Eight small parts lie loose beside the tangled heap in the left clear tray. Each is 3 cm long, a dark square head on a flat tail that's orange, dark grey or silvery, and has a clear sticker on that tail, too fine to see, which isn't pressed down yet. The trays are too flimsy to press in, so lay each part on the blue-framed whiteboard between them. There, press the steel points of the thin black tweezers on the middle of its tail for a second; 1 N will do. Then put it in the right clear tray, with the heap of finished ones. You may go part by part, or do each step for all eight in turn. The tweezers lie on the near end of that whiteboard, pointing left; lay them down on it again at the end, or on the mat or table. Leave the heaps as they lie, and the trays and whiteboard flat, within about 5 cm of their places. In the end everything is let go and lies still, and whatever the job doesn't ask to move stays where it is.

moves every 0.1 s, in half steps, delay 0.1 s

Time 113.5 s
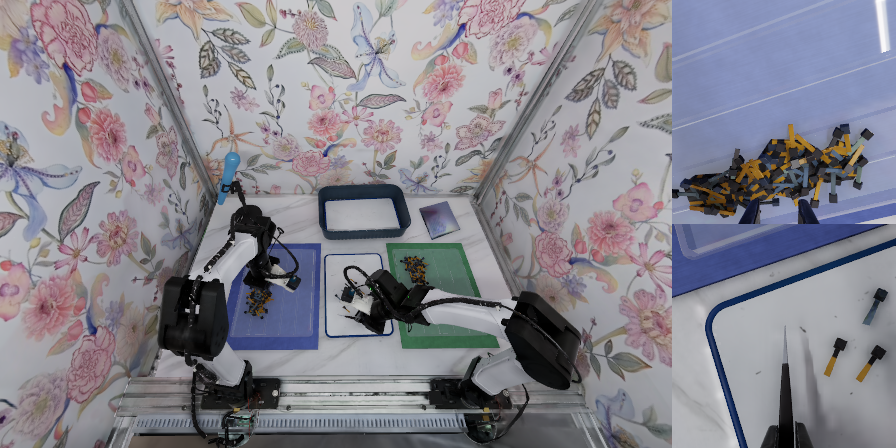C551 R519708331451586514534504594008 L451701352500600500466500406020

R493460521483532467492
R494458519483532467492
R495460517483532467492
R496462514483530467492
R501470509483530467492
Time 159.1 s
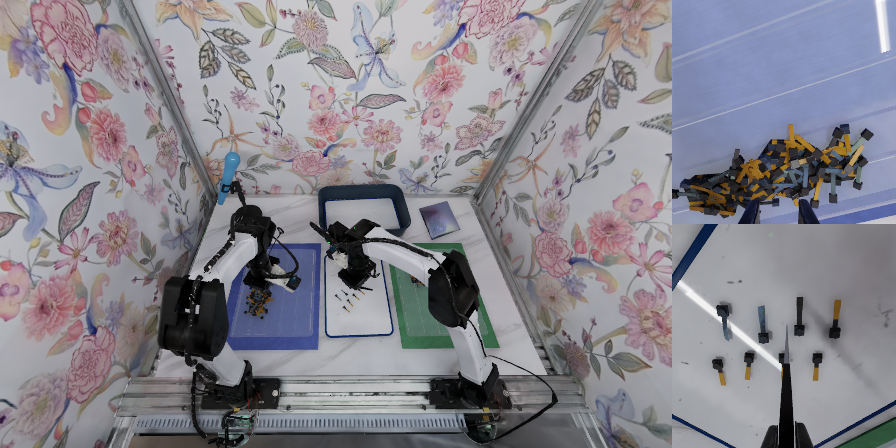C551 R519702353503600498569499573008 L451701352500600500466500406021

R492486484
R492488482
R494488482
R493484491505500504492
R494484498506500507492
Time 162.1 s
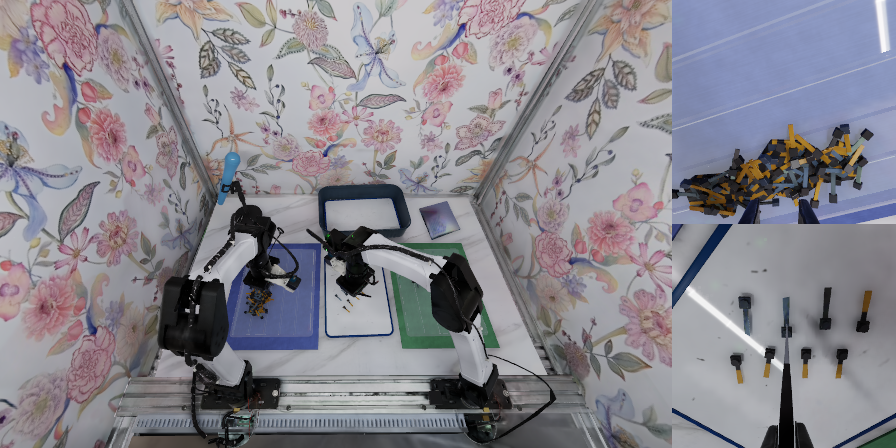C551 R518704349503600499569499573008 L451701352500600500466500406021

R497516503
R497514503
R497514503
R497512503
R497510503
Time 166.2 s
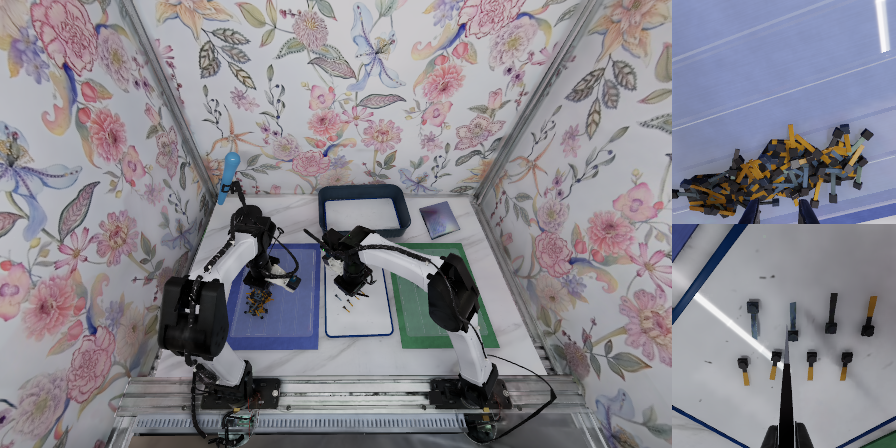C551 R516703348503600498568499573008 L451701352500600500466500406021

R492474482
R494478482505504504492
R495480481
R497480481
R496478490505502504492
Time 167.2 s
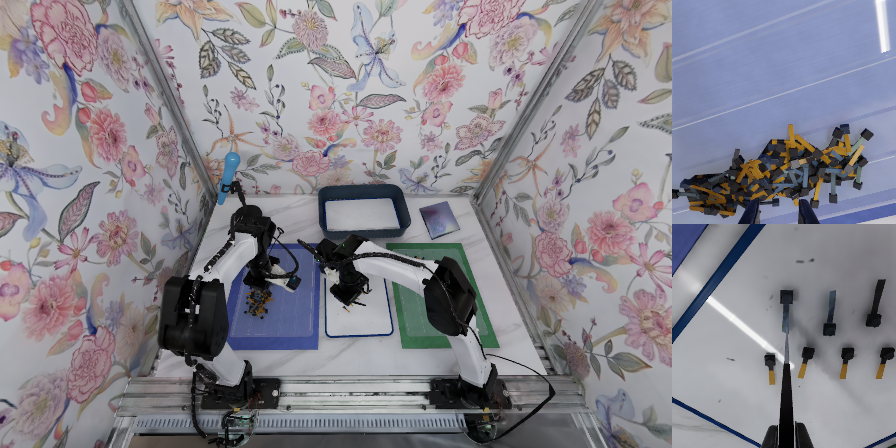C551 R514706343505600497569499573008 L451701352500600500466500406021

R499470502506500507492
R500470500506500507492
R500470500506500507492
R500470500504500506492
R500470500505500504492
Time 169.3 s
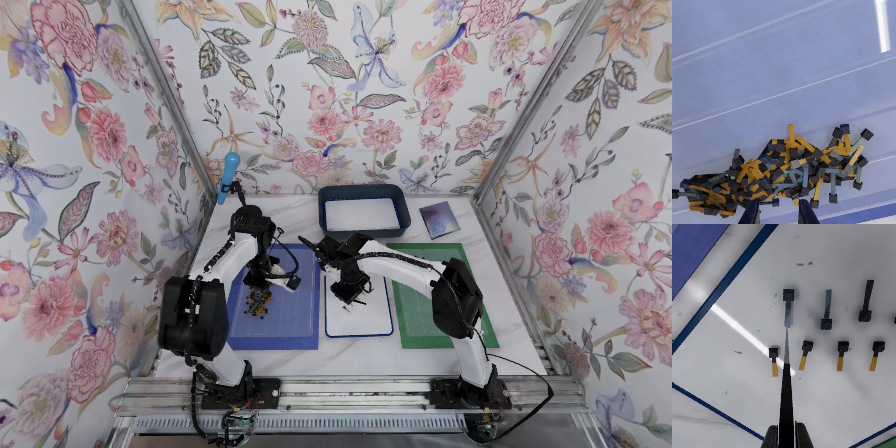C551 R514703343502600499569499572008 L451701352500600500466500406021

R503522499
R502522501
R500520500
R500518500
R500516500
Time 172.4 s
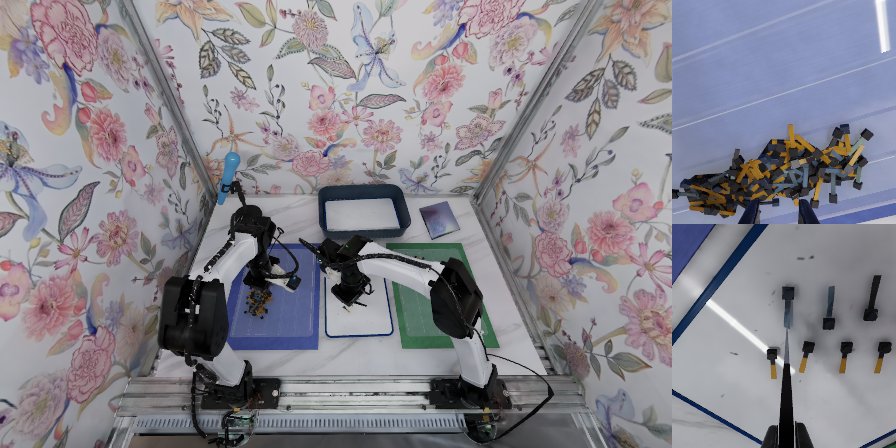C551 R514704343502600499569499572008 L451701352500600500466500406021

R500440500
R501450503504490512492
R506466500509480521492
R509480493512470529492
R500478494516464539492
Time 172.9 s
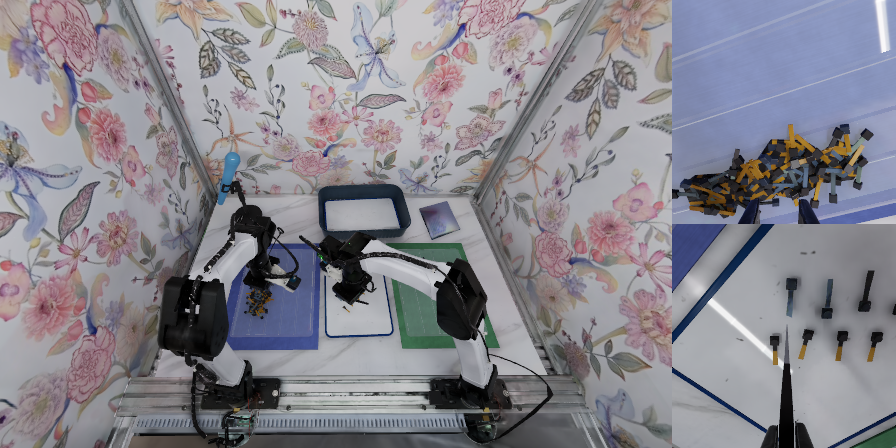C551 R517701340500600499564500577008 L451701352500600500466500406021

R490476498519462547492
R485482500520462550492
R482486497520460550492
R480486496520460550492
R478484495522458550492
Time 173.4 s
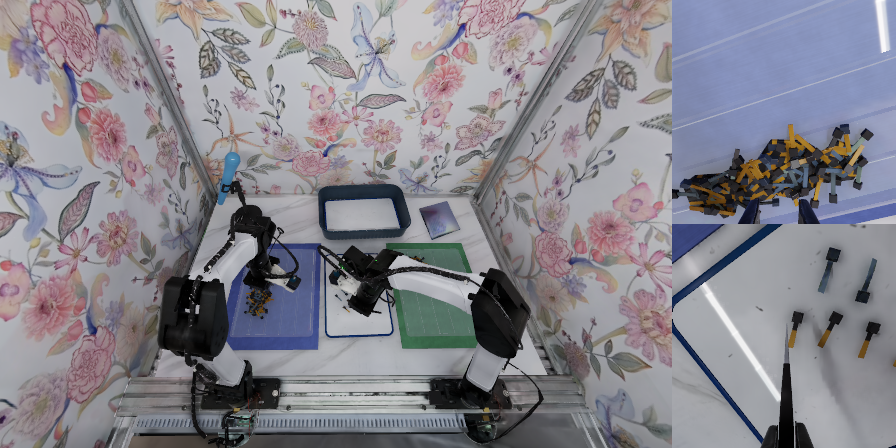C551 R521705335479598503546507589008 L451701352500600500466500406021

R476482496522458550492
R476480496523458553492
R474480496523458553492
R474476496523458553492
R470470498523458553492
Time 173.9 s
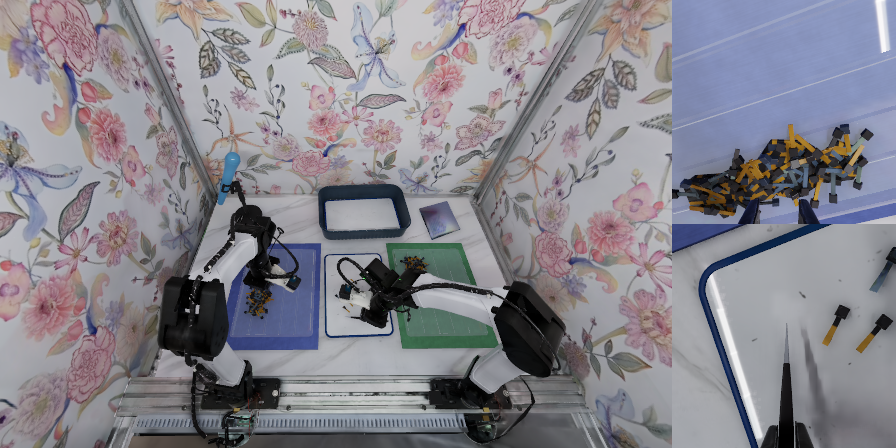C551 R524710330458591502523509597008 L451701352500600500466500406021

R468464504523458553492
R468460508523456553492
R468470510521466543492
R469478511517476533492
R470478509513484525492
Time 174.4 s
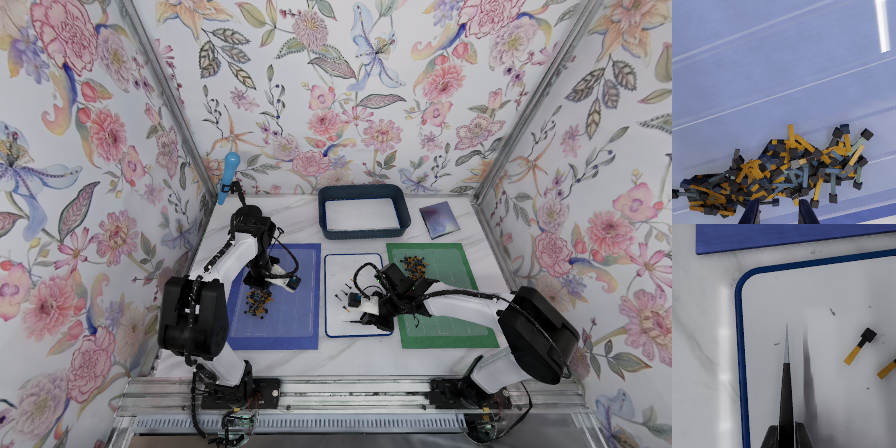C551 R523711329440580498504505600008 L451701352500600500466500406021

R476484512509490519492
R480492511507494514492
R485500509504494510492
R488498508502496510492
R488498508502496510492
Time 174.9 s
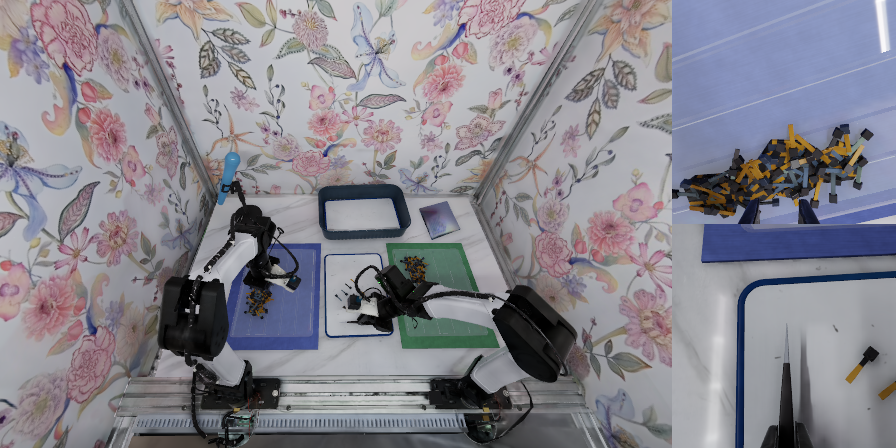C551 R521713329438578499501502600008 L451701352500600500466500406021

R488498508504496510492
R488498508504496510492
R488492508502496510492
R485486509502496510492
R485484509502496510492
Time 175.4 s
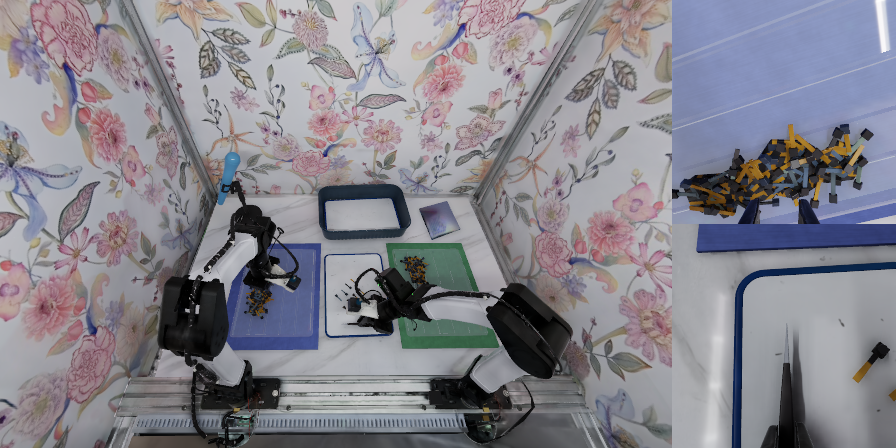C551 R521715329437578499501502600008 L451701352500600500466500406021

R485484509502496510492
R487482510502496510492
R487484510502498510492
R490486509503498508492
R491488507
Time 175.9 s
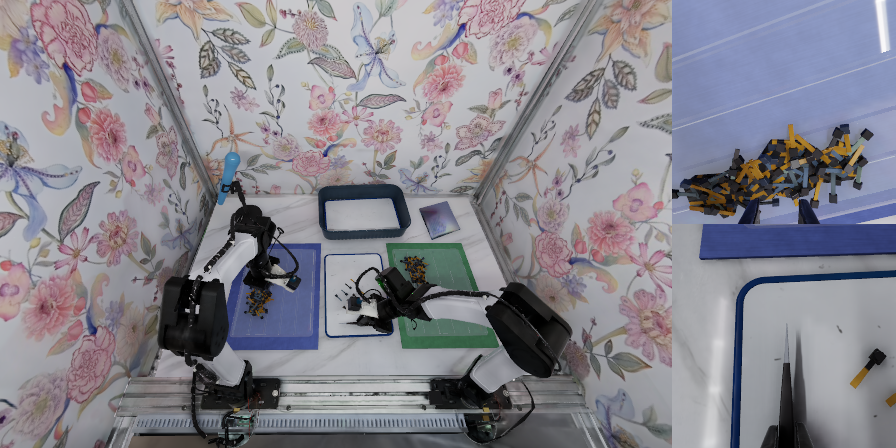C551 R520714329435576498499502600008 L451701352500600500466500406021

R493492506
R496494505
R498496504
hold
hold
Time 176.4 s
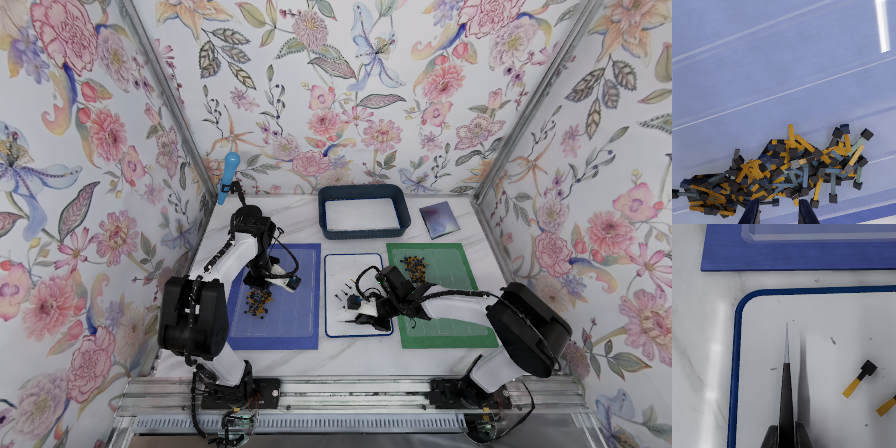C551 R520713330433575499499501600008 L451701352500600500466500406021

hold
R502506501
R502512501
R502512501
R503518499
R503522497
R504520495
R508522492
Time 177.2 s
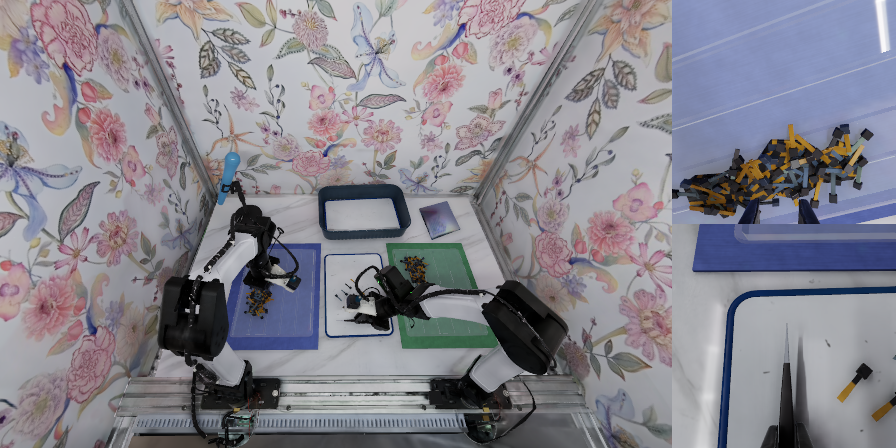C551 R519714331433574499499500600008 L451701352500600500466500406021

R508522490
R509522489
R509520489495500496492
R509516489
R509516489
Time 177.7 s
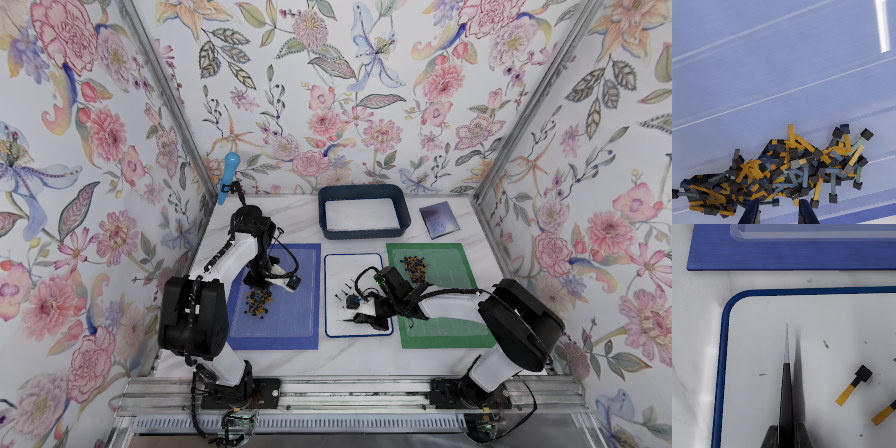C551 R518715331433574500499500600008 L451701352500600500466500406021

R509514489
R509514489
R509514489
R508512490
R504506495
hold
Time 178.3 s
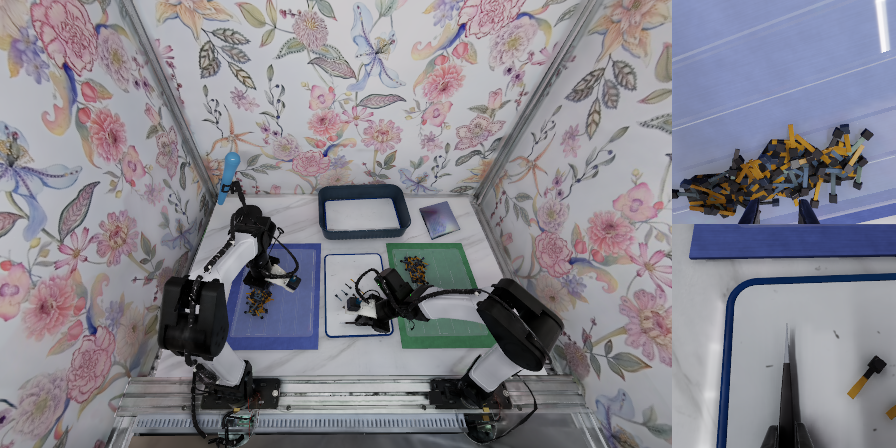C551 R520717330434575498499501600008 L451701352500600500466500406021

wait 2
R500484500500500500514
R500468500500500500513
R500448500500500500511
R496426505
R490430509501510492500
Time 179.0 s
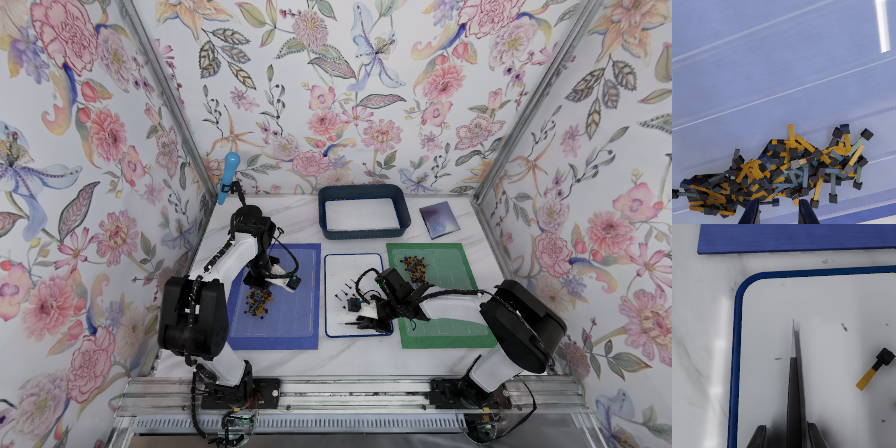C551 R520713329435576497499503600020 L451701352500600500466500406021

R491448507497520481500
R493472512491530470500
R494484515488536462500
R492492529488540460500
R492502536487542458500
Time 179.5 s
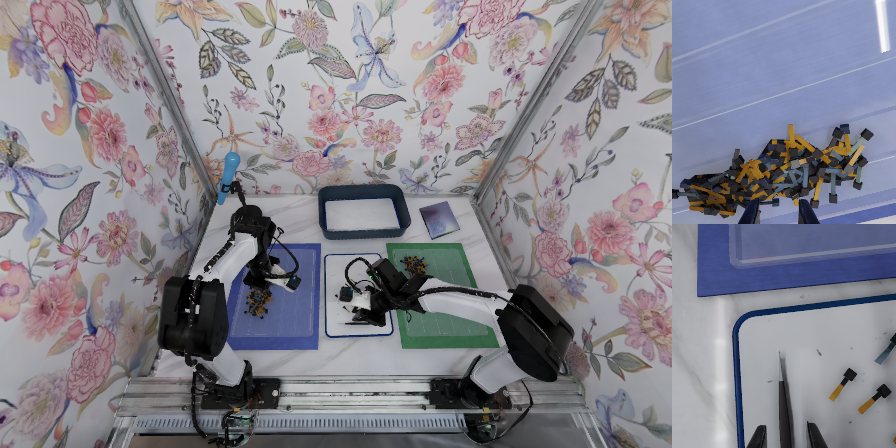C551 R515705332444583502511505599020 L451701352500600500466500406021

R495510537486542455500
R495508537488542456500
R496504535488542456500
R497502533490542457500
R499510528489540454500
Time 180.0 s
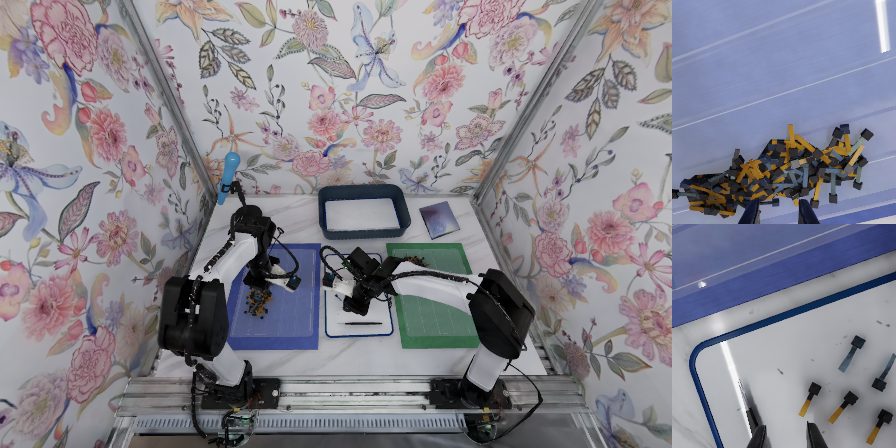C551 R510706340464593504534509594020 L451701352500600500466500406021

R505518524489540454500
R514526512489540454500
R521530507489540454500
R524530499489538454500
R523528497490536457500
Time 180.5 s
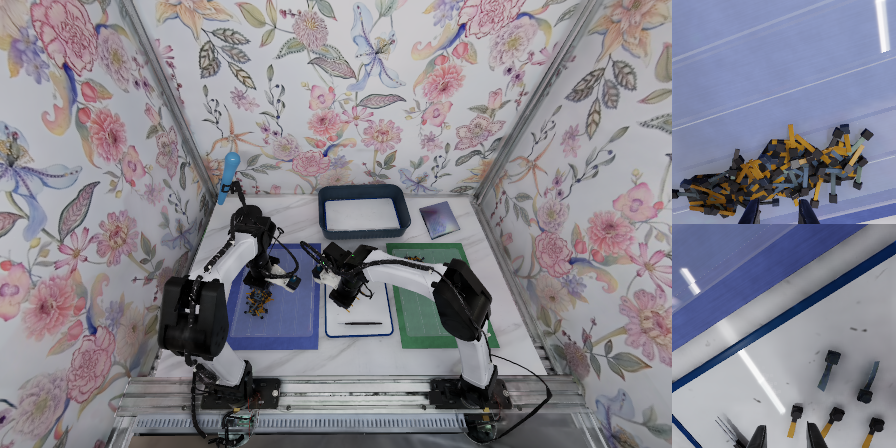C551 R507711344487599501555507583020 L451701352500600500466500406021

R526518496493528465500
R526514494498518473500
R523508497501510481500
R516510498504506486500
R511508500505502489500
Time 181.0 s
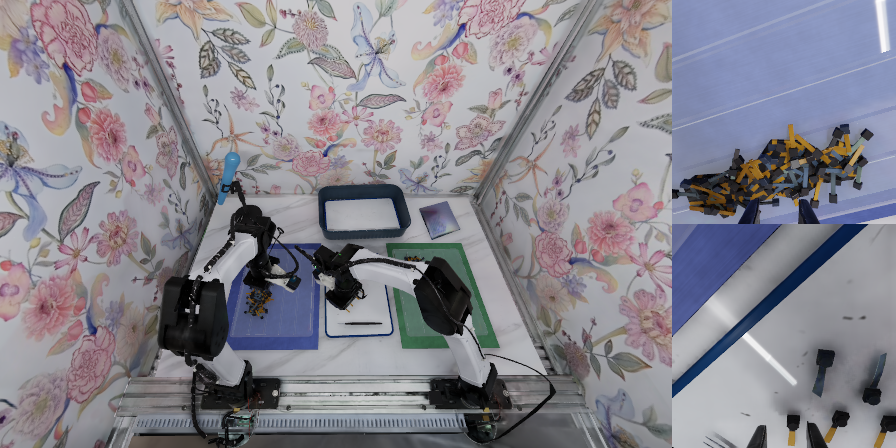C551 R509715343498600497565504576020 L451701352500600500466500406021

R511514500505502489500
R511518500504500491500
R511518500504500491500
R512516498504500491500
R512512498504500491500
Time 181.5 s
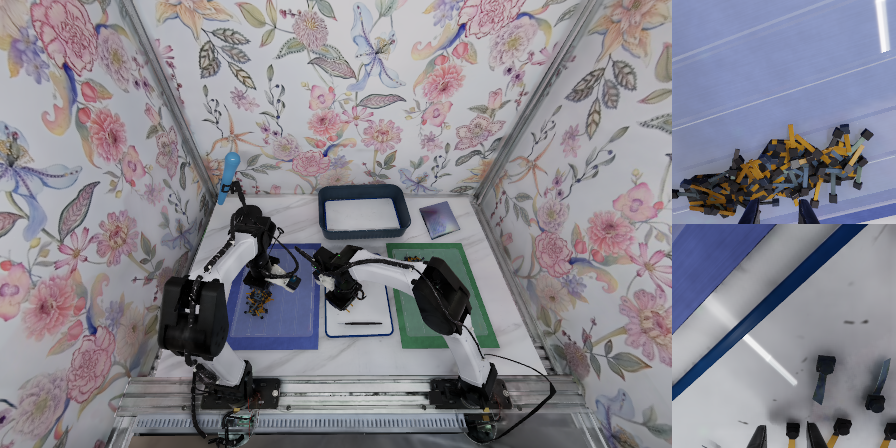C551 R509717343498600497565503576020 L451701352500600500466500406021

R513508499504500491500
R513508499504500491500
R512506498504500491500
R512506498504500491500
R509504499503500493500
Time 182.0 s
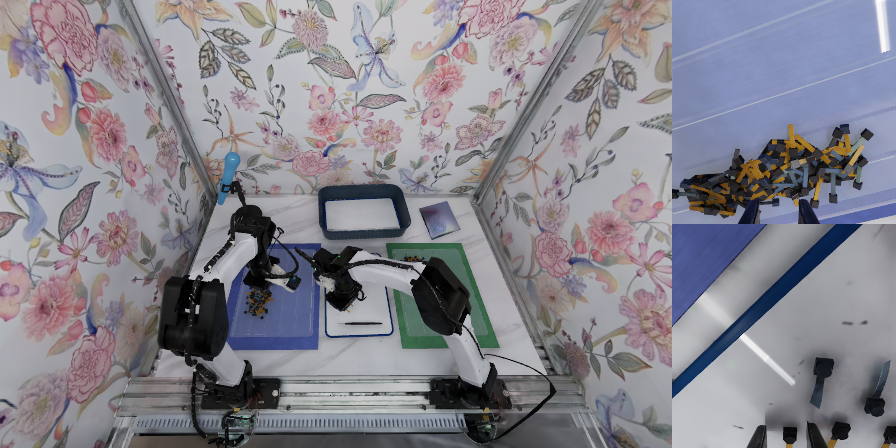C551 R509717343500600499565501576020 L451701352500600500466500406021

R509504499
R507502499
R504500500
hold
hold
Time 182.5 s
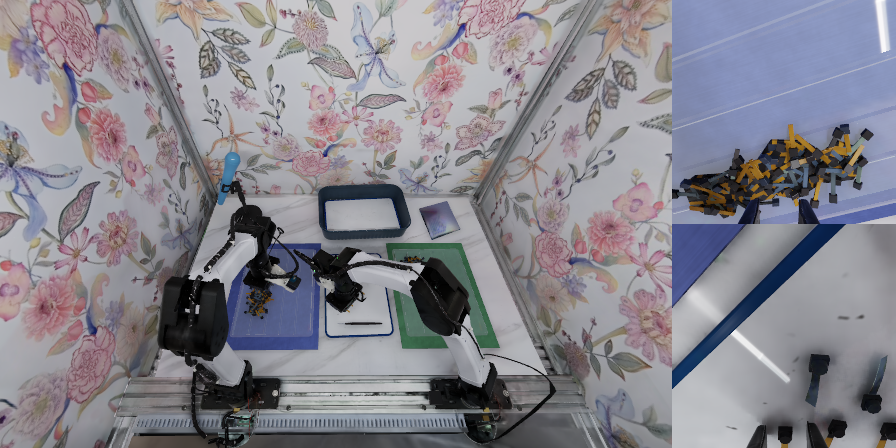C551 R510718343502600500565499576020 L451701352500600500466500406021

hold
R498500499499500502486
R498500499499500502486
R498500499499500502494
hold
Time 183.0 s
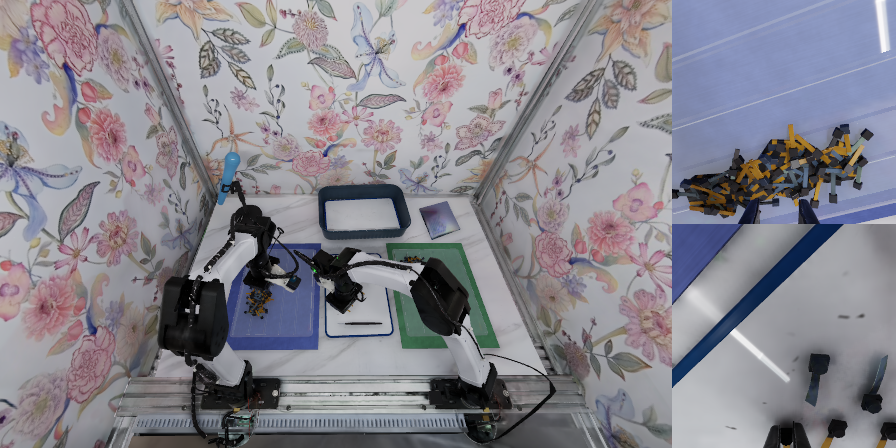C551 R510718343502600500565499576006 L451701352500600500466500406021

hold
hold
R498498499498500499506
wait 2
R497498503
R497486503
R497474503
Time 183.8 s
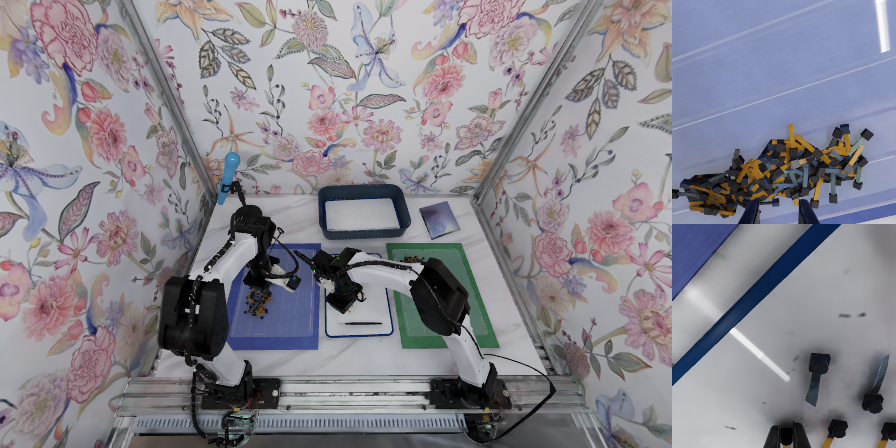C551 R510718343503600499565499576006 L451701352500600500466500406021

R497462503
R497452503
R510450506501510503500
R526448511501518503500
R552450515503524503500
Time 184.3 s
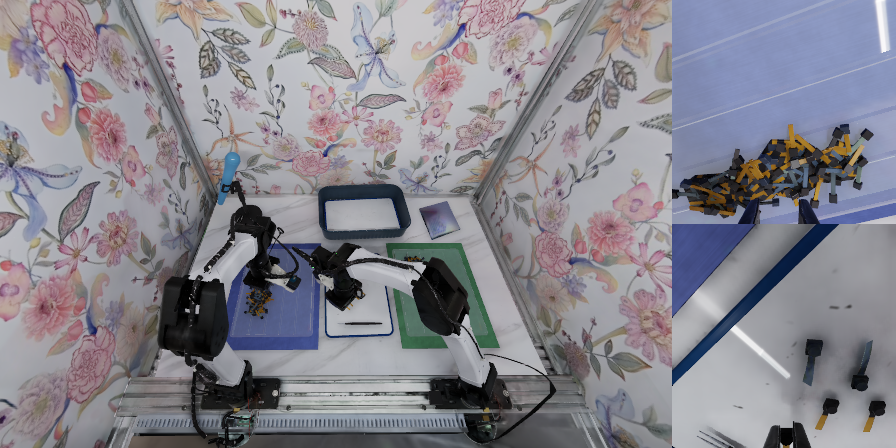C551 R511714343505600498566498575006 L451701352500600500466500406021

R573444522504526506500
R568448520504522506500
R568458520506518507500
R570472518506516507500
R582480517505516504500
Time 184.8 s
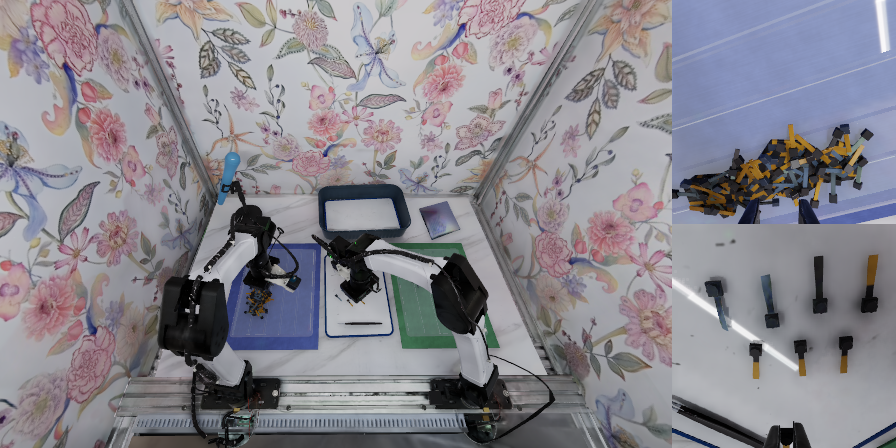C551 R525709346505600497576498564006 L451701352500600500466500406021

R561476521506512507500
R557474524508512508500
R562476524510510508500
R577478523508512508500
R562478524508508508500
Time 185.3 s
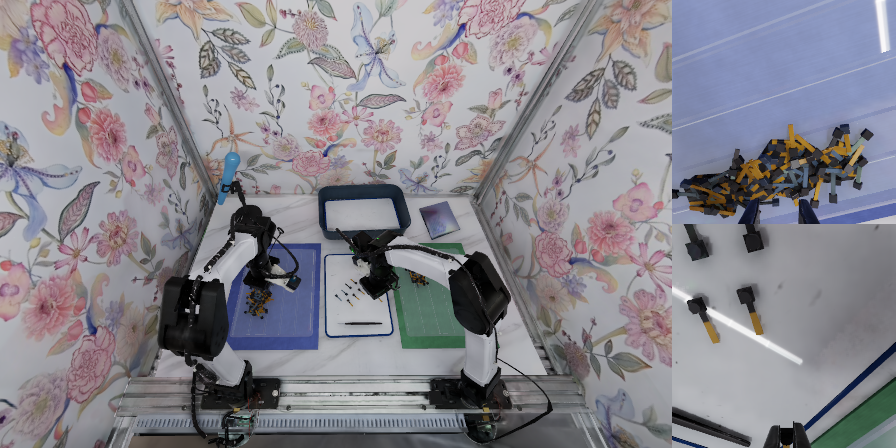C551 R540709349505600495584498555006 L451701352500600500466500406021

R560478523508508506500
R562480522508508506500
R577482519508510506500
R563480520508508506500
R562486522508510506500
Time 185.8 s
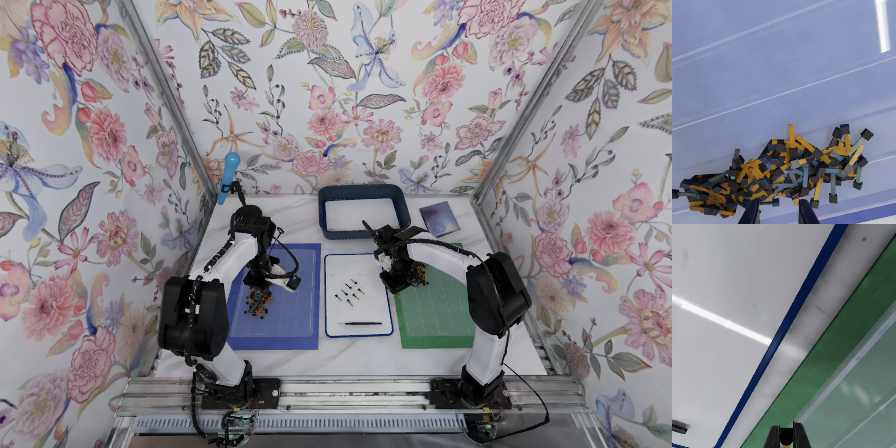C551 R555709353504600495589499545006 L451701352500600500466500406021

R556494521509508504500
R557500515507508503500
R550506514509514504500
R535508515511514505500
R521506513511512505500
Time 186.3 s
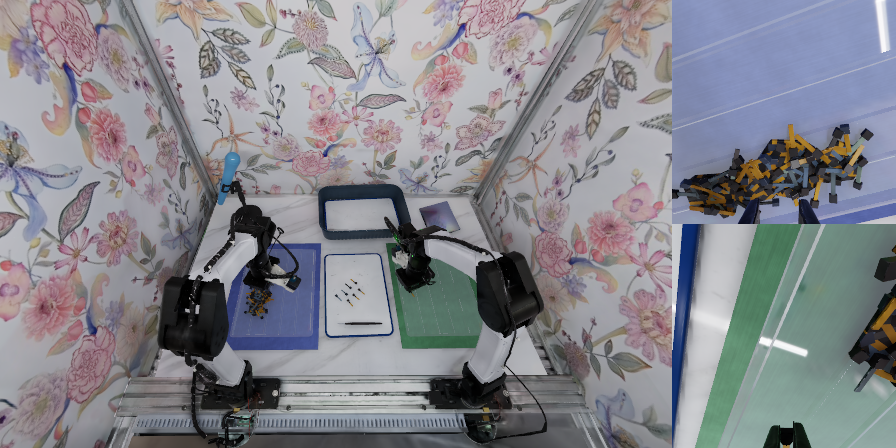C551 R565712355504600493593499537006 L451701352500600500466500406021

R510506513511514505500
R503506514512516503500
R501508509510516502500
R501508509507516503500
R501508507507512503500
